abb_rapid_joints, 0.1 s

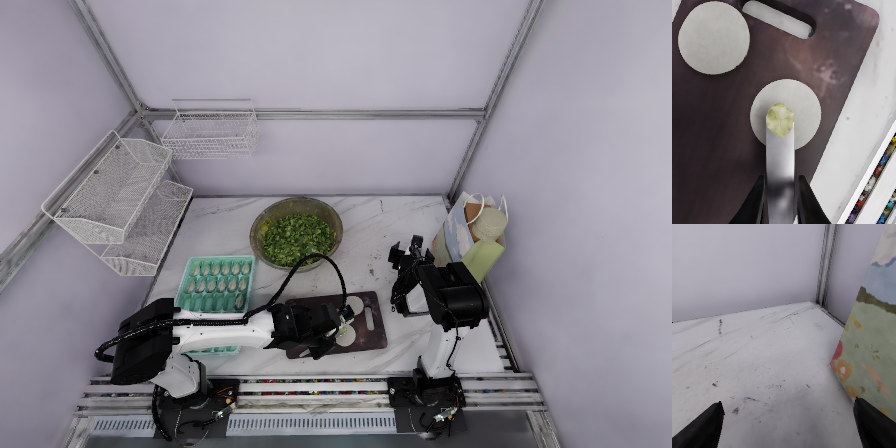R joints 6 105 24 68 25 4, 412 -328 83, 92 -33 -19, -33 -94 2, 93. L joints -72 92 56 -28 -6 -9, 126 -43 59, 21 -38 -90, -88 -48 0, 19. Camera -131 -60 876, 64 -1 -77, -1 -100 0
T_ROB_R: MoveAbsJ [5.7,105.0,24.5,68.3,25.3,4.0], vmax, fine, tool0;
T_ROB_R: g_MoveTo 92.6;
T_ROB_L: MoveAbsJ [-71.8,92.4,56.0,-28.4,-5.7,-9.2], vmax, fine, tool0;
T_ROB_L: g_MoveTo 19.0;

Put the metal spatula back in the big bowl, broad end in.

T_ROB_L: MoveAbsJ [-68.9,90.5,63.2,-39.7,-4.3,-8.1], vmax, fine, tool0;
T_ROB_L: g_MoveTo 14.9;
